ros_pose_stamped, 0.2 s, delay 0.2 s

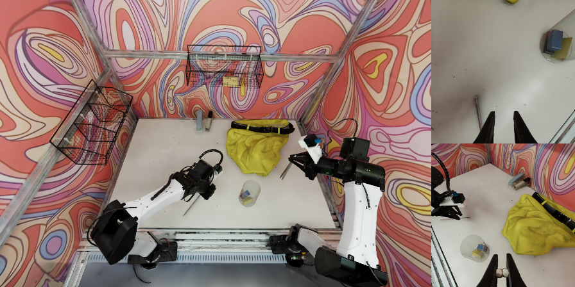R 240 -261 336, 61 61 -51, 70 -71 -1, 10. L 238 48 100, 25 -42 -87, -75 -65 10, 21. Camera -97 57 899, 60 -5 -80, -6 -100 1
right_pose: {position: {x: 0.2400, y: -0.2614, z: 0.3355}, orientation: {x: -0.805, y: -0.325, z: -0.457, w: 0.192}}
right_gripper: {position: 0.0104}
left_pose: {position: {x: 0.2382, y: 0.0475, z: 0.0998}, orientation: {x: 0.884, y: -0.393, z: 0.205, w: 0.146}}
left_gripper: {position: 0.0211}

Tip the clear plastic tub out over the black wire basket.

right_pose: {position: {x: 0.2399, y: -0.2612, z: 0.3356}, orientation: {x: -0.805, y: -0.325, z: -0.457, w: 0.192}}
right_gripper: {position: 0.0000}
left_pose: {position: {x: 0.2171, y: -0.0091, z: 0.1619}, orientation: {x: 0.745, y: -0.401, z: 0.452, w: 0.284}}
left_gripper: {position: 0.0409}
